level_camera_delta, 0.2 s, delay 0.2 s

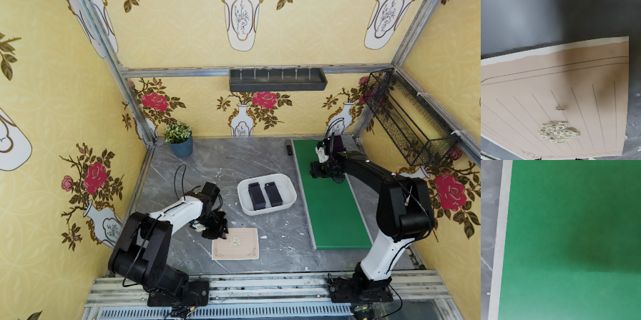R 331 765 563, -4 89 46, 100 0 8, 61. L -75 823 310, 41 91 -12, 26 1 97, 19. Camera 871, -1 77 64, 100 2 0

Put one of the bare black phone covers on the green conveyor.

R446482474503498499501 L500500500500500500501
